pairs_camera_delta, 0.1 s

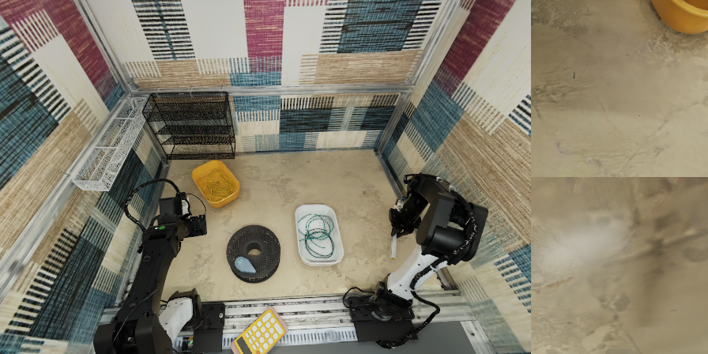R 490 214 843, -7 79 61, 94 26 -23, 13. L -274 174 808, -6 11 99, 99 -12 8, 92. Camera 869, -2 -63 -78

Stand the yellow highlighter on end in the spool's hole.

R: position x=-30 y=-42 z=-56 rotation rx=+9.5 ry=-6.1 rz=-10.1 grip=-6 | L: position x=+0 y=+0 z=+0 grip=+1
